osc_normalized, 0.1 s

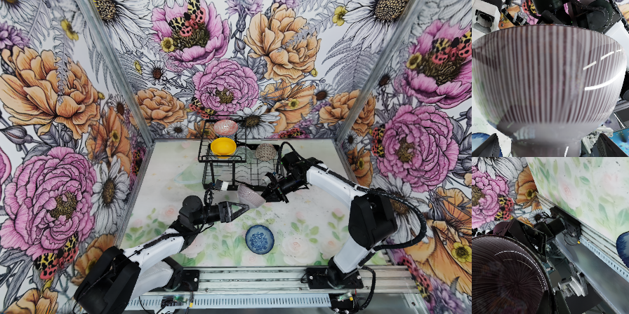R 235 -33 203, -32 86 -39, -29 -48 -83, 4. L 191 38 226, 19 -98 -2, -46 -10 88, 77. Camera -129 70 892, 64 -1 -77, -1 -100 0

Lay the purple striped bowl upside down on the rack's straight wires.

[0.000, 0.000, 0.000, -0.005, -0.002, -0.001, 1.00, 0.000, 0.000, 0.000, 0.000, 0.000, 0.000, -0.55]
